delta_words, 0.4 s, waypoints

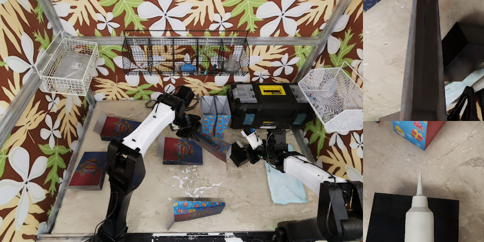R 287 787 470, -38 71 59, 83 -1 56, 17. L 74 693 470, 56 83 -5, 50 -29 81, 23. Camera 878, 0 78 62, 100 0 0

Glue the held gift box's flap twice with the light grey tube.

R left 11 down 19 away 4 cw 2 tipleft 1 close 4 L right 10 down 11 away 14 ccw 4 tipleft 3 close 3
